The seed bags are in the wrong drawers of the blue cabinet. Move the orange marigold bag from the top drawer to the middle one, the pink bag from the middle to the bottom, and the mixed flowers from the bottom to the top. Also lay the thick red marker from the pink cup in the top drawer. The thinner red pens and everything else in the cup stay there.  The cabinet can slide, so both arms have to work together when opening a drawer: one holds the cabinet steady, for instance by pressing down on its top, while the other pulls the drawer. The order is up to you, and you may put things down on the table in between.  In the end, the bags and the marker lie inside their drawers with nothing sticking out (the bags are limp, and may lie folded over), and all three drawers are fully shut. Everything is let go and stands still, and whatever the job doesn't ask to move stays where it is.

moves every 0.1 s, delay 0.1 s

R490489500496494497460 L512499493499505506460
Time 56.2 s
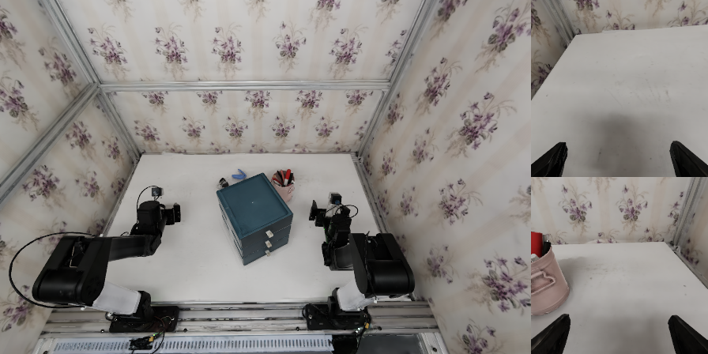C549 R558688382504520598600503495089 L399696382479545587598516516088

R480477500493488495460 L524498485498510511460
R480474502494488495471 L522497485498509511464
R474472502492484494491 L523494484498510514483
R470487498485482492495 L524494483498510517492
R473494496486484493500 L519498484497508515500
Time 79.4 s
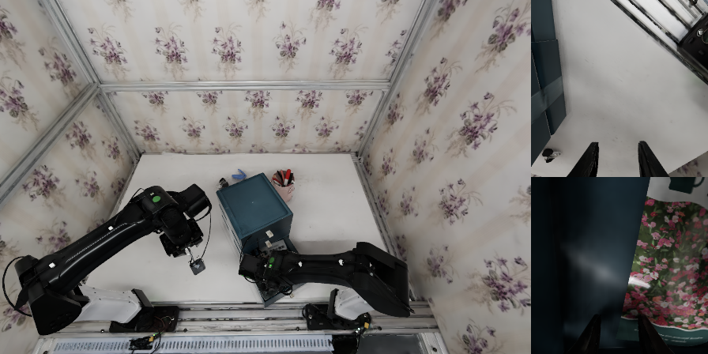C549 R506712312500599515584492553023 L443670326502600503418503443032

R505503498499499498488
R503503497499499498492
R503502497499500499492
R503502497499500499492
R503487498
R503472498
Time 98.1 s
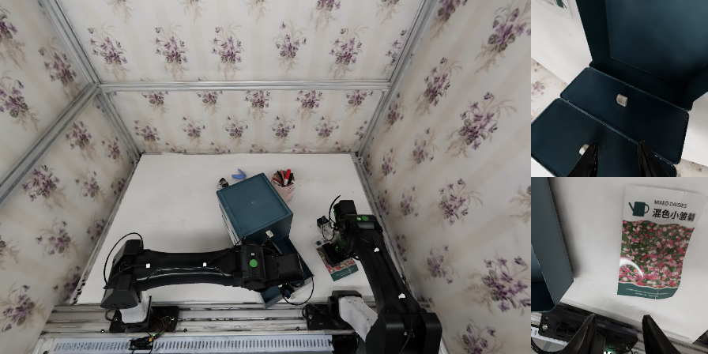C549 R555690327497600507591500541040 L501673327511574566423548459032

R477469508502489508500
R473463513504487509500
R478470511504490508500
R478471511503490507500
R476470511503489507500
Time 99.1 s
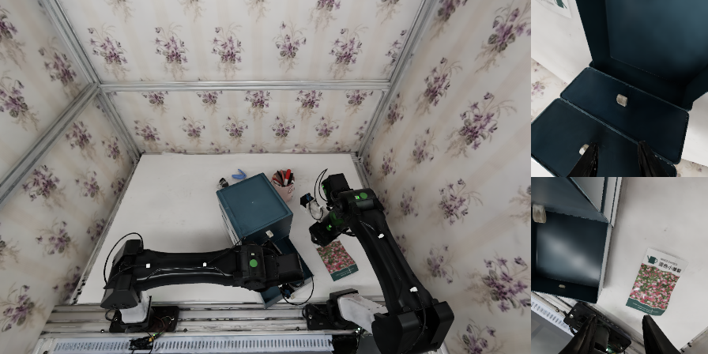C549 R540668335482597514578505562040 L501673327511574566423548459032

R474473514505489508500
R473476515505489508500
R470477517505488508500
R464473523506486509500
R470478519506488508500
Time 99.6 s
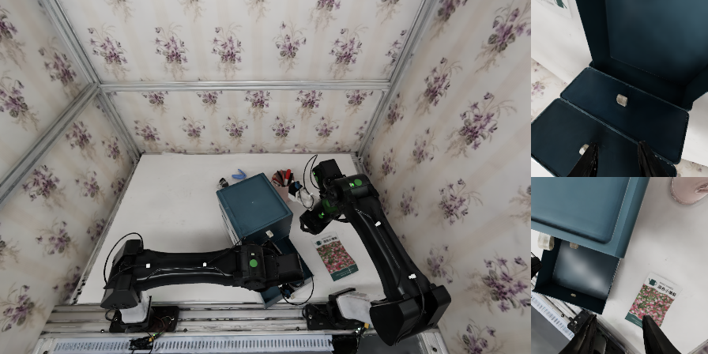C549 R530659342473595517569507572040 L501673327511574566423548459032

R469481521506488508500
R467481524507487508500
R460478531508485509500
R467483526507488508500
R467484526508488509500
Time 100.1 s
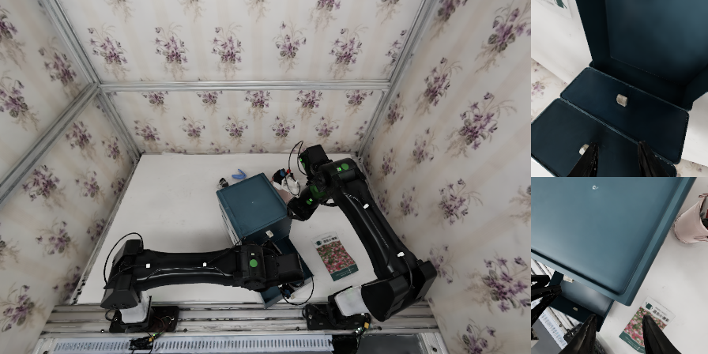C549 R519653349465592518558507581040 L501673327511574566423548459032

R466483527508487509500
R461480532509486510500
R465483529508487509500
R469486525507488508500
R473486520507489508500
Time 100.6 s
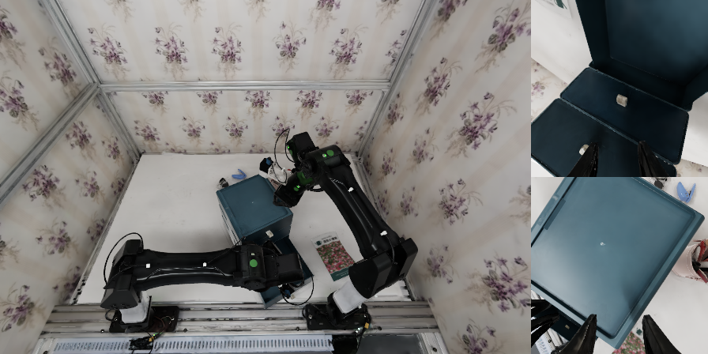C549 R508650358457588518548506588040 L501673327511574566423548459032

R474485519507490507500
R477487517506491507500
R479488516505492506500
R482491514504493506500
R483491512504493505500
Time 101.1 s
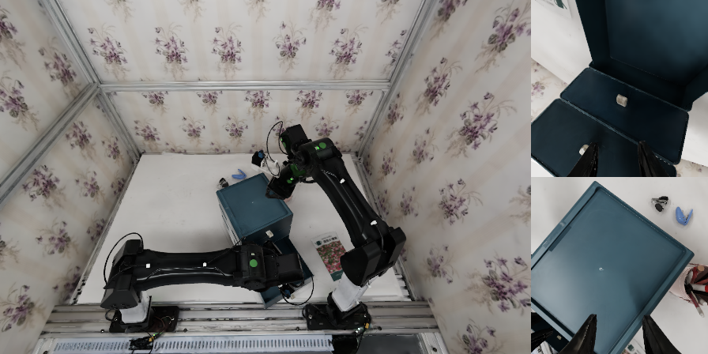C549 R502647364452586518541504591040 L501673327511574566423548459032

R484492510504493505500
R484491511504494505500
R485492510504494505500
R486493510503495505500
R488494508503495504500
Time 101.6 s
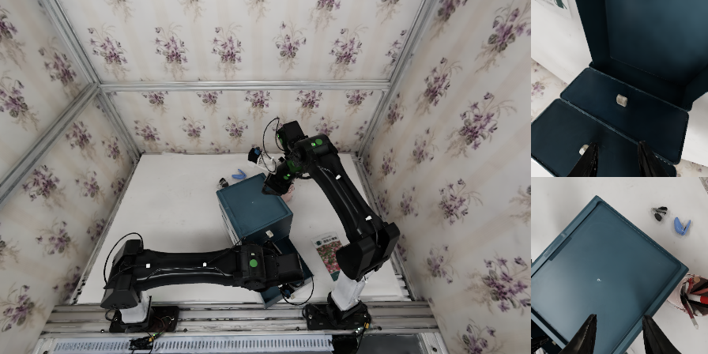C549 R500646366450584518538503593040 L501673327511574566423548459032

R490494507503496504500
R491495506503496504500
R491495505503496504500
R492495505503496504500
R493495505502497503500
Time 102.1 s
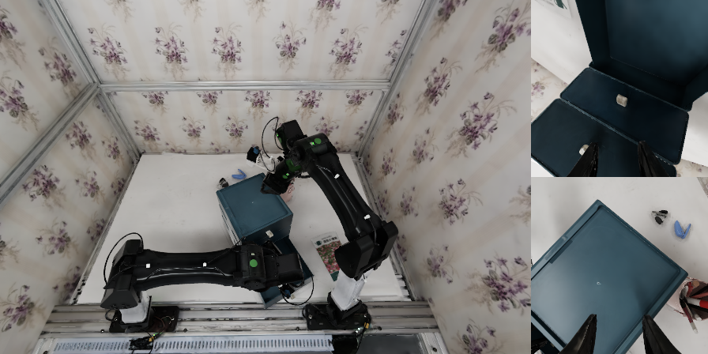C549 R498645367448584518536502593040 L501673327511574566423548459032

R495497504502498502500
R497498503
hold
hold
hold
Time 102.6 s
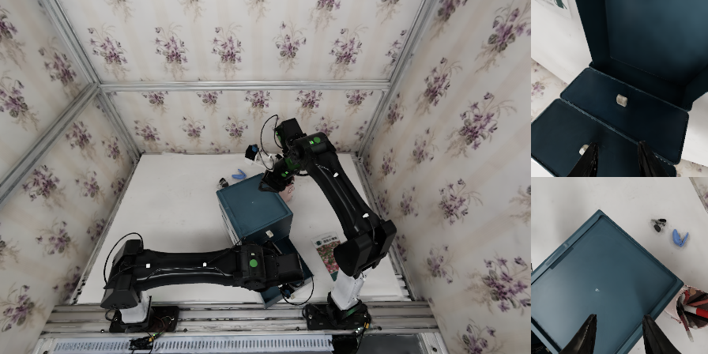C549 R497644368446582518534501594040 L501673327511574566423548459032

hold
R501507499
R501514499
R502520498
R503518497
R503510497503501502500
R503505497504501502500
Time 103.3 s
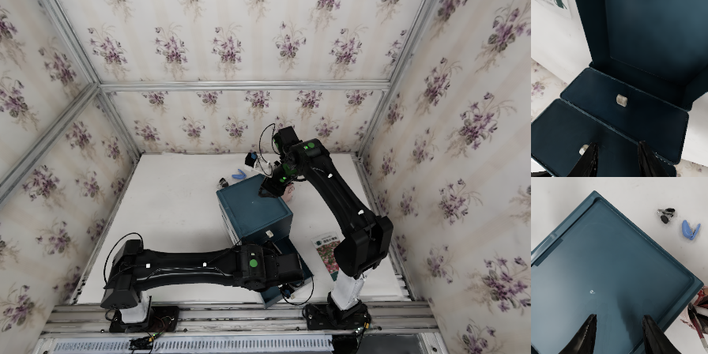C549 R497653368448584515534504594040 L501673327511574566423548459032

R503503497504501502500
R503504498503501502500
R503506498503501502500
R503506498503501502500
R504505498503501502500
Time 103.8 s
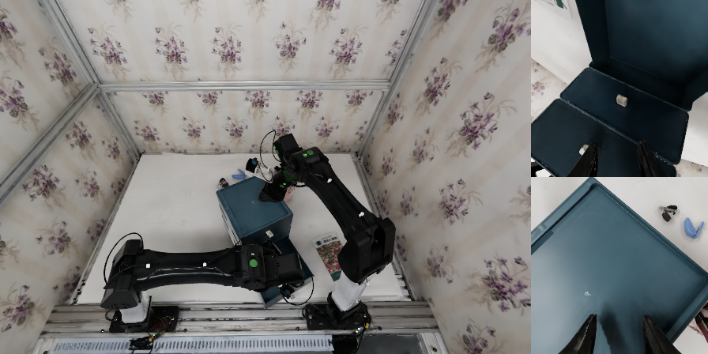C549 R497659368447583516534503594040 L501673327511574566423548459032

R504503498
R504506497
R504509497
R505509496 L502513508
R506509496498501498500 L503526516
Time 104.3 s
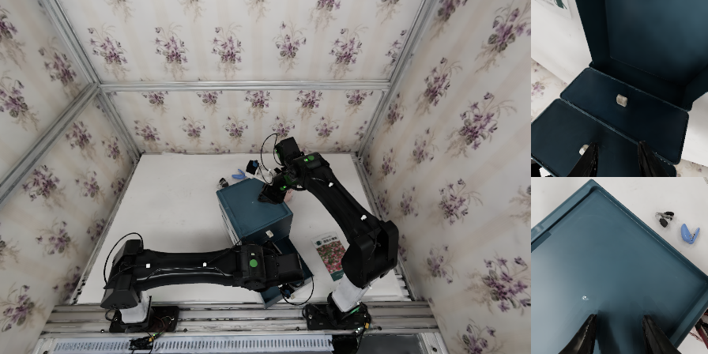C549 R496659368444580519533500594040 L501673327511574566423548459032

R507509496497501497500 L503532518
R508509496497502497500 L505534524
R508509496497502497500 L508531526
R508509496497502497500 L509525524501501497500
R507509495497501497500 L509520521501501497500
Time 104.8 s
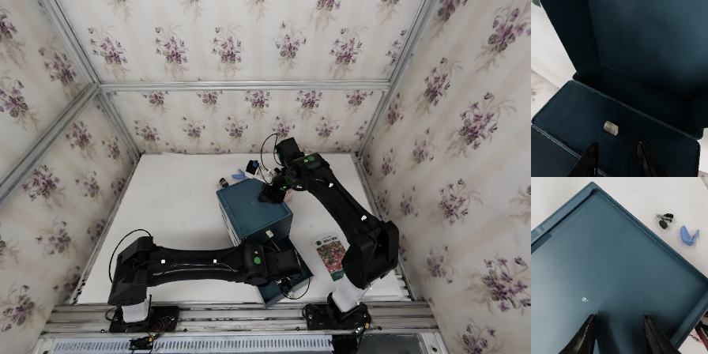C549 R496659368443580520533500594040 L501685333509575566422546458032

R506508495497501497500 L508511514500502497500
R506508495496501497500 L506505508
R506508495496501497500 L504503506
R506508495496501496500 L503502506
R505508495497501497500 L502501506
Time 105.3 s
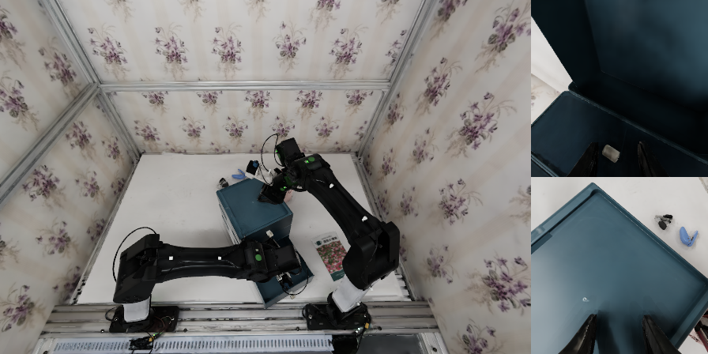C549 R496659368443579520533500594040 L503689336511575565421547460032

R505507496497501497500 L501501506
R505507496497501497500 L499501505501499500479
R505507496497501497500 L498501504501499501479
R505507496497501497500 L496502504501498501489
R504507496497501497500 L497502503
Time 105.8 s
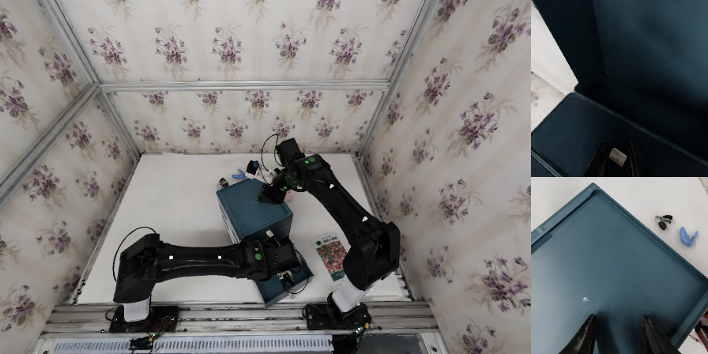C549 R496659368443579520533499594040 L504689336513575565422549460015

R505507496497501497500 L497502503
R505507496497501497500 L497502503
R505507496497501497500 L502502493498501500507
R505507496497501497500 L507502483494503498500
R505507496497501497500 L515502470489506495500
R505507496497501497500 L522502457484509492500
R505507496497501497500 L521501459484509492500
R505507496497501497500 L526502449480512490500
R505507496497501497500 L530502442476514489500
R505507496497501496500 L527502447478513490500
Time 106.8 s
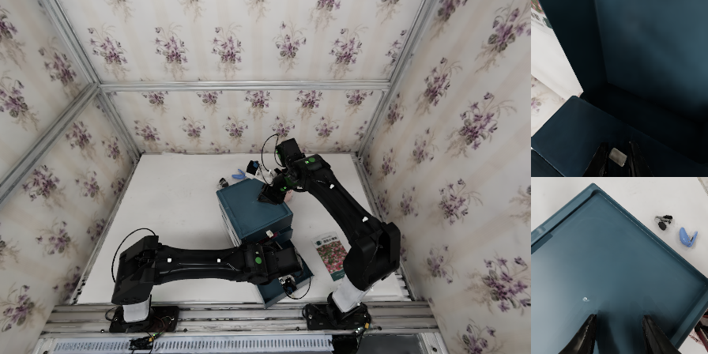C549 R496659368442579521533499594040 L507689331518577561423549460015

R505507496497501496500 L530502442480512491500
R504507496496501497500 L532502439483510493500
R505507496496501497500 L530502442485509494500
R505507496496501497500 L530502442490505497500
R505507496497501497500 L529502444495502499500
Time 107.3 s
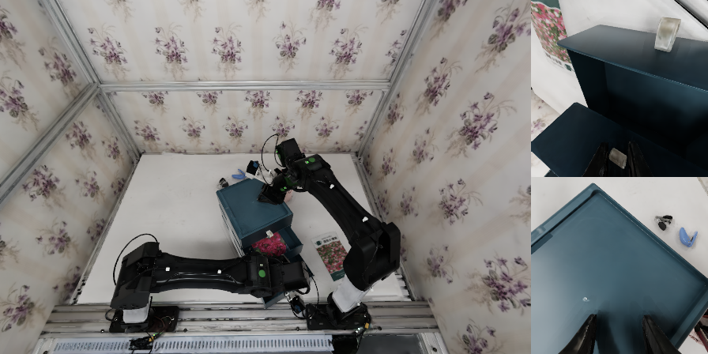C549 R496659368442579521533499594040 L514689317528582549423549461015

R505507496497501496500 L526502450497500500500
R504507497497501496500 L522502455
R504507497497501497500 L518502461
R505507497497501497500 L512503471
R505507497497501497500 L507503480
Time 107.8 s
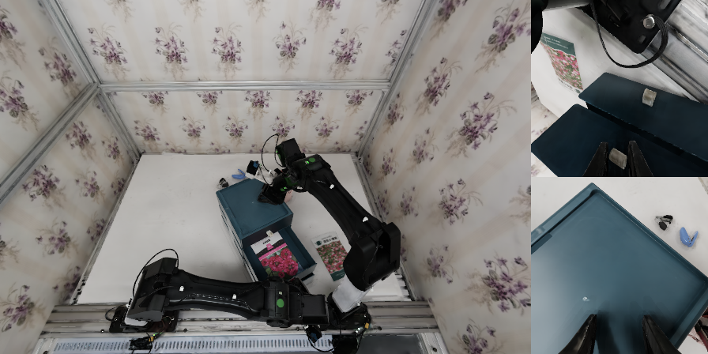C549 R496659368442579520533500595040 L523689302528583548422549461015

R504507497497501497500 L503503486
R504507497497501497500 L502503487
R504507497497501497500 L502503488
R504507497497501497500 L502503488
R504507497497501497500 L502503488498500500517
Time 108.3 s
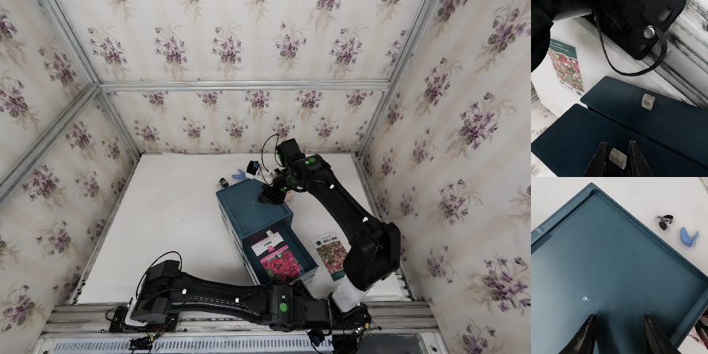C549 R496659368442579520533500595040 L524689301528583549423550460015

R504507497497501497500 L501502490498501500517
R504507497497501497500 L501500494499501501510
R504507497497501497500 L501493499
R504507497497501497500 L501492502
R504507497497501497500 L501494502
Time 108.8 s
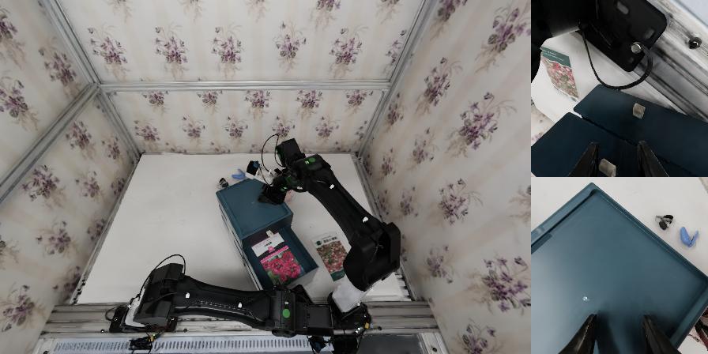C549 R496659368442579520533500595040 L524691298527585546422547459031

R504507497497501497500 L497482497
R504507497497501497500 L494469490
R504507497497501497500 L493463488
R504507497497501497500 L492456488502499499500
R504507497497501497500 L490451492503498500500
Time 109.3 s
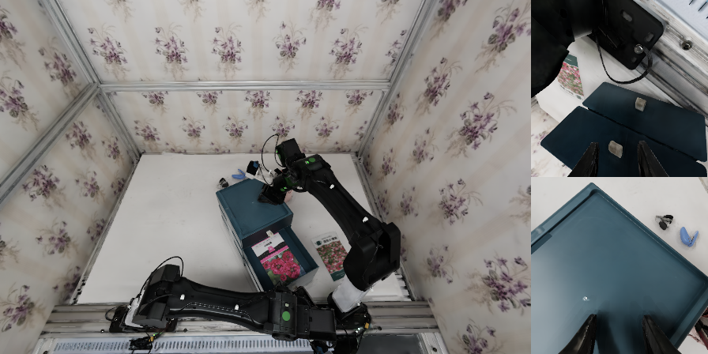C549 R496659368442579520533500595040 L524685295527585546422547459031

R504507497497501497500 L489447495504497500500
R504507497497501497500 L483456510505496502500
R504507497497501497500 L475470524506496506500
R504507497497501497500 L471480534506496508500
R504507497497501497500 L470480542506497506500
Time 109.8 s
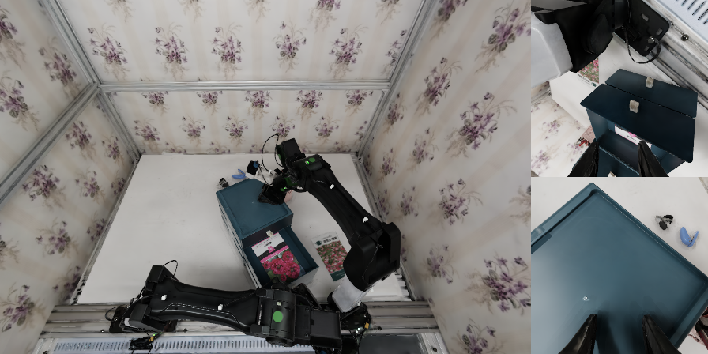C549 R496659368442579520533500595040 L522668293528584547423549458031

R504507497497501497500 L471476547506498502500
R504507497497501497500 L470474547506499500500
R504507497497501497500 L479479533505500499500
R504507497497501497500 L484483532505501499500
R504507497497501497500 L483489534505501500500
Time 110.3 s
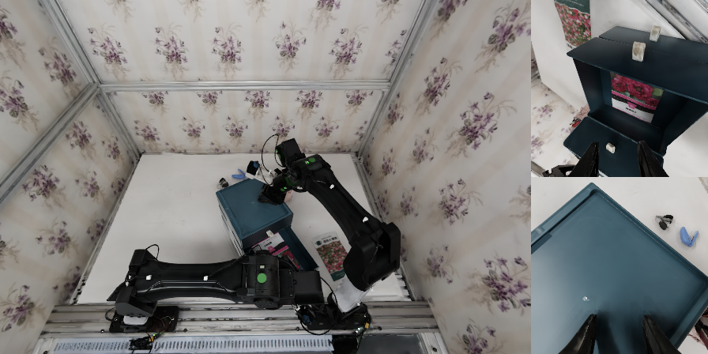C549 R496659368442579520533500595040 L512663309522583551423547456031

R504507497497501497500 L479490539506501501500
R504507497497501497500 L483488534505501500500
R504507497497501497500 L487485528505502499500
R504507497497501497500 L489487522504502498500
R504507497497501497500 L488490521504502499500
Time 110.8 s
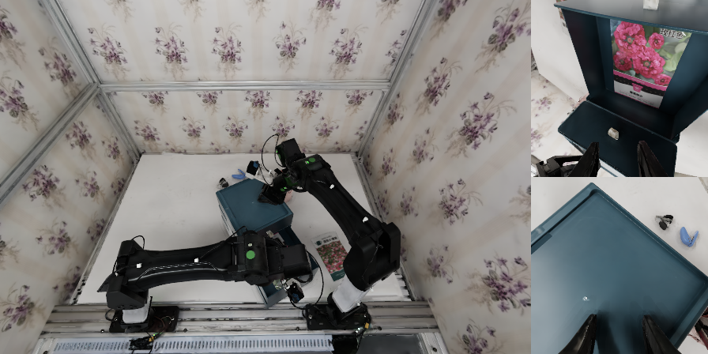C549 R496659368442579520533500595040 L507662320519582553422546457031

R504507497497501497500 L488491520503501499500
R504507497497501497500 L490490517503501499500
R504507497497501497500 L492491514503501499500
R504507497497501497500 L492492512503501499500
R504507497497501497500 L491493511
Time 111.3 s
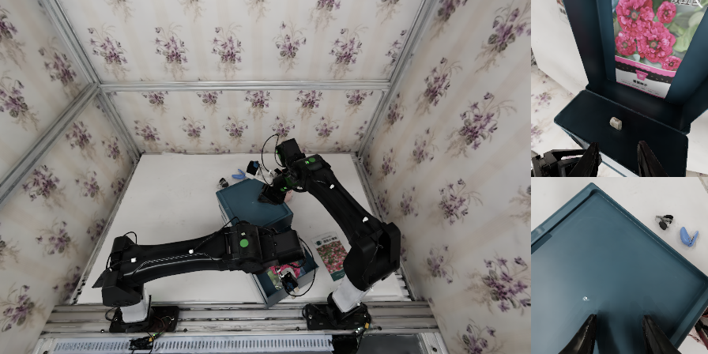C549 R496659368442579520533500595040 L504661326519581555422546458031

R504507497497501497500 L491492511
R504507497497501497500 L491491512
R504507497497501497500 L493491509
R504507497497501497500 L495493506
R504507497497501497500 L496494503
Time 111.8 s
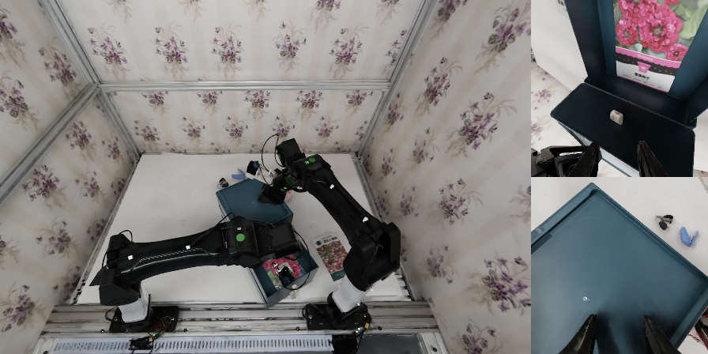C549 R496659368442579520533500595040 L502660329518581556422547458031

R504507497497501497500 L496494502
R504507497497501497500 L496494502
R504507497497501497500 L496494502
R504507497497501497500 L496494502
R504507497497501497500 L498496502
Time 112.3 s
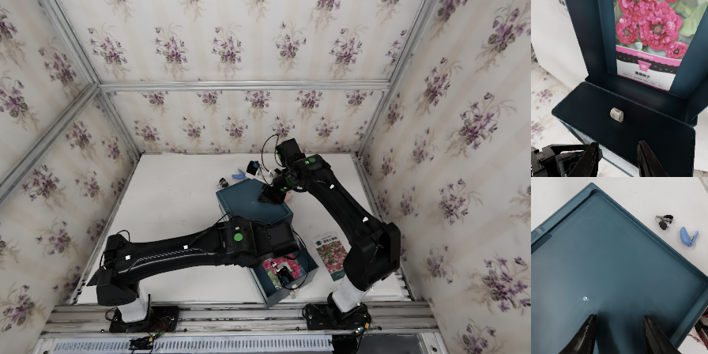C549 R496659368442579520533500595040 L502659330519580556422547459031

R504507497497501497500 L499499501
R504507497497501497500
R504507497497501497500
R504507497497501497500
R504507497497501497500
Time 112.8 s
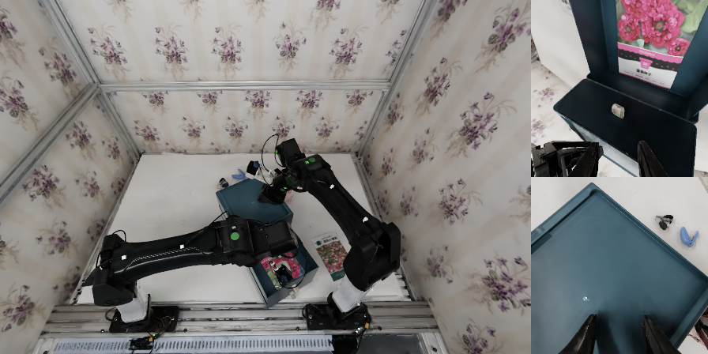C549 R496659368442579520533500595040 L501659330520580557422548460031

R504507497497501497500
R504507497497501497500 L503513508496502498500
R504507497497501497500 L505526515492505496500
R504507497497501497500 L505523514493504497500
R504507497497501497500 L511518511496504496500
R504507497497501497500 L517513508499504495500
R504507497497501497500 L515517507499504497500
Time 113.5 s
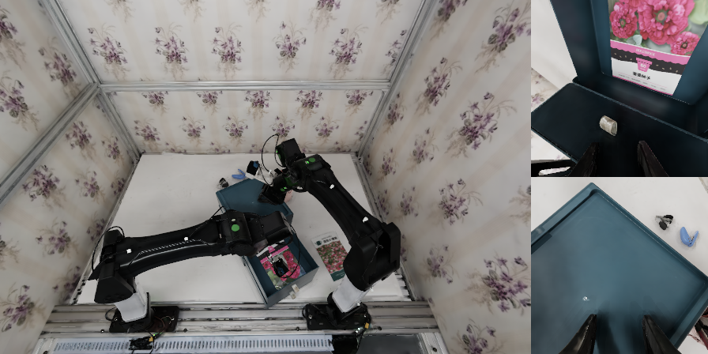C549 R496659368442579520533500595040 L500666336522583552423547457031

R504507497497501497500 L512518508499503498500
R504507497497501497500 L510512507
R504507497497501497500 L508510503
R504507497497501497500 L506508503
R504507497497501497500 L504509502
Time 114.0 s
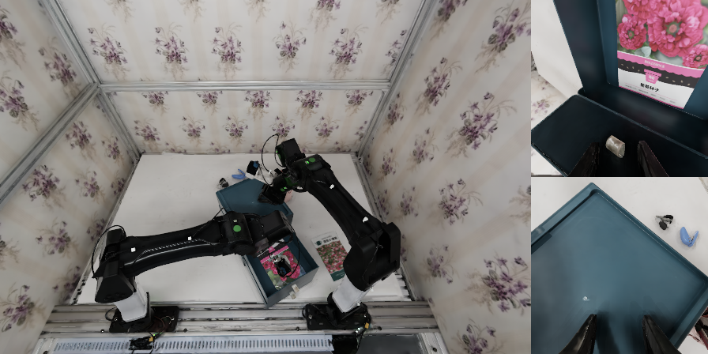C549 R496659368442579520533500595040 L503669337527582550423550460031

R504507497497501497500 L503510501
R504507497497501497500 L503510501
R504507497497501497500 L502509501500500502480
R504507497497501497500 L501508501500500502480
R504507497497501497500 L500504500500500501489
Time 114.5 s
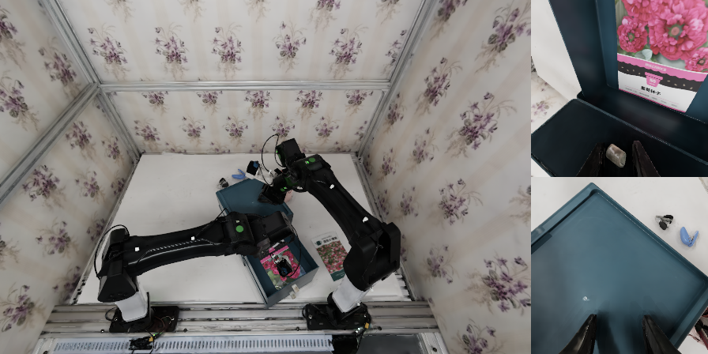C549 R496659368442579520533500595040 L504670337526582550423549460019

R504507497497501497500 L499504500
R504507497497501497500 L499504500
R504507497497501497500 L499503500
R504507497497501497500 L504504490500500502506
R504507497497501497500 L509503480
R504507497497501497500 L515503469
R504507497497501497500 L521503459
R504507497497501497500 L520503460
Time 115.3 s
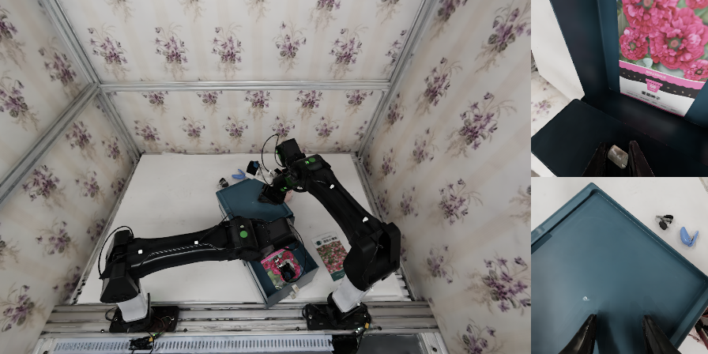C549 R496659368442579520533500595040 L507670333526582552423550460016

R504507497497501497500 L519503460
R504507497497501497500 L519503460
R504507497497501497500 L518503462
R504507497497501497500 L519503460
R504507497497501497500 L519503459
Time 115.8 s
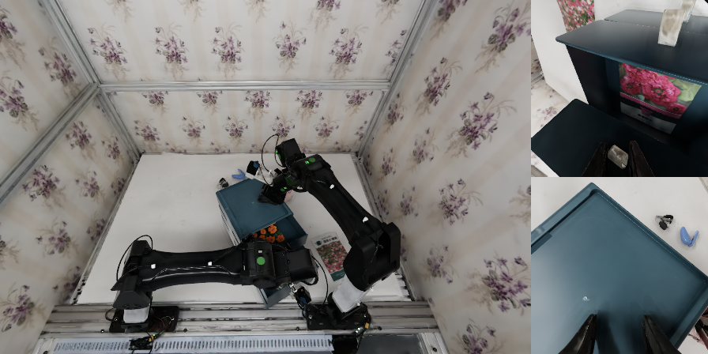C549 R496659368442579520533500595040 L515670319526581552423550460016

R504507497497501497500 L516503465
R504507497497501497500 L515503468
R504507498497501497500 L513503470
R504507498497501497500 L509502477
R504507498497501497500 L504503484
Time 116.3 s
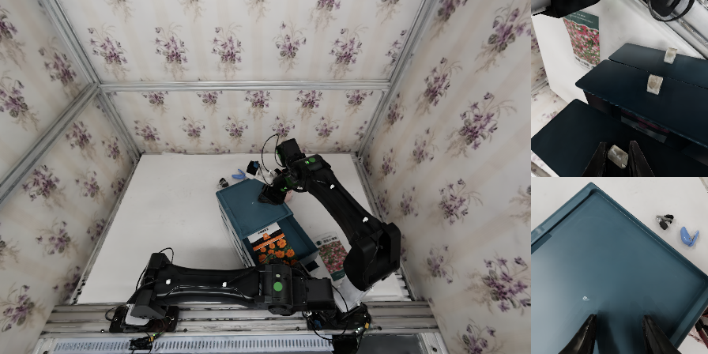C549 R496659368442579520533500595040 L522670307526581552423550460016

R504507498497501497500 L500503491
R504507498497501497500 L500502493
R503507498497501497500 L500502493
R503507498497501497500 L501502493
R503507498497501497500 L500502494498500500516
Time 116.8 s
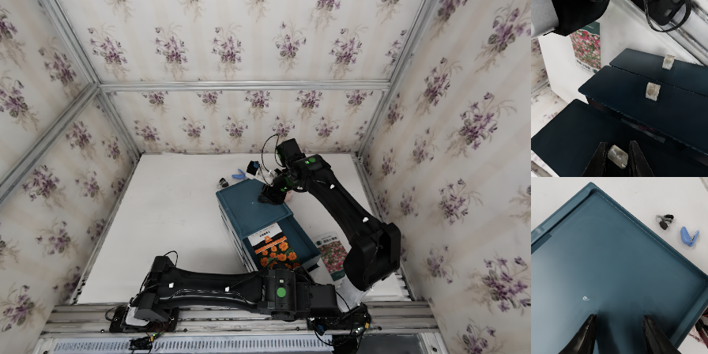C549 R496659368442579520533500595040 L523670305526581553423550461016

R504507498497501497500 L500502495498499500516
R503507499497501497500 L500500497499500500510
R503507498497501497500 L500494500
R503507498497501497500 L500492501
R503507498497501497500 L500492501
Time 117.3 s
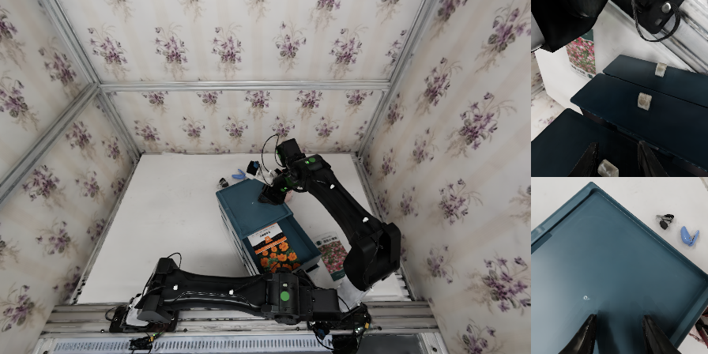C549 R496659368443579520533500595040 L523673303524583551422547459031

R504507499497501497500 L497479495
R504506499497501497500 L494466489
R503507498497501497500 L485459484
R503507498497501497500 L475465482
R503507498497501497500 L476482490501499503500
R504507499497501497500 L481485498
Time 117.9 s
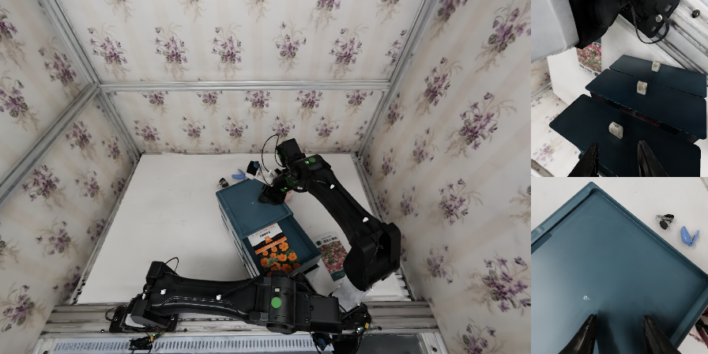C549 R496659368443579520533500595040 L520664297526583549422548460031

R504507499497501497500 L490485504502498498500
R503506498497501497500 L495484505502498496500
R503507498497501497500 L497485505502498496500
R503507498497501497500 L497485505502499496500
R503506499497501497500 L498486505502499496500
